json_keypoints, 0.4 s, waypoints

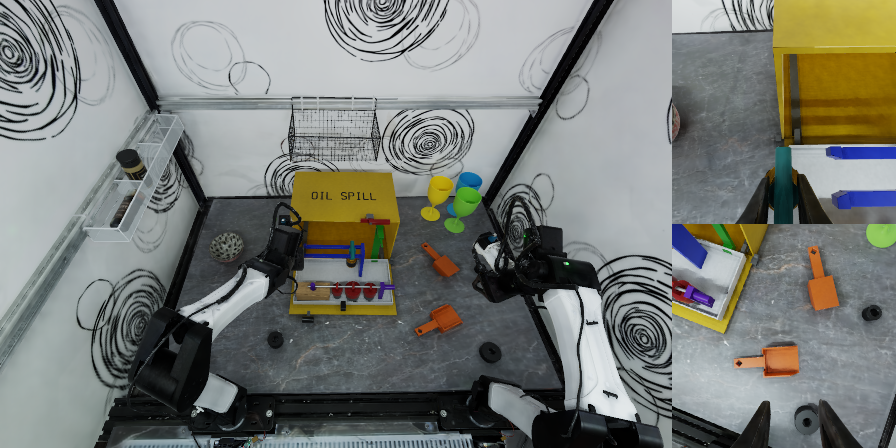R 244 -313 230, 43 17 -89, 35 -94 0, 36. L 394 186 157, 75 -1 -67, -2 -100 -1, 19. Camera -119 63 901, 64 -2 -77, -1 -100 1
{"right": {"points": [192.2, -333.3, 336.3, 233.9, -287.1, 229.9, 253.8, -339.8, 229.7]}, "left": {"points": [304.1, 187.0, 236.7, 393.2, 166.5, 156.5, 393.9, 205.9, 156.9]}}

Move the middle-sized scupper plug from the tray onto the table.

{"right": {"points": [192.0, -333.0, 336.2, 233.7, -287.3, 229.6, 253.7, -340.6, 229.7]}, "left": {"points": [231.3, 192.2, 271.3, 325.0, 176.0, 197.0, 325.7, 202.4, 196.8]}}
